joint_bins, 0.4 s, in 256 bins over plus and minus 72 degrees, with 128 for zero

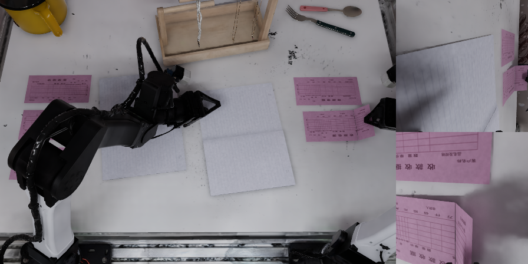R joints -32 107 72 -52 -24 -29, 325 -429 51, 24 33 -91, 0 -94 -34, 13. L joints -31 119 55 30 34 -57, 367 -27 34, 30 -83 -48, -3 -51 86, 49. Camera -4 -1 852, 35 1 -94, 0 -100 -1

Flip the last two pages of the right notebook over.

127 126 131 121 125 128 141 128 128 128 128 128 128 141
